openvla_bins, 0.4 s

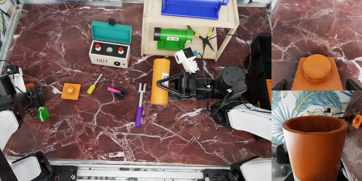R 69 -13 669, -100 -6 -1, -2 16 99, 46. L -384 9 847, -16 -26 95, 97 -21 10, 83. Camera 822, 1 -41 -91

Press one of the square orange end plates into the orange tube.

128 128 128 128 128 128 1 127 126 137 127 128 128 230
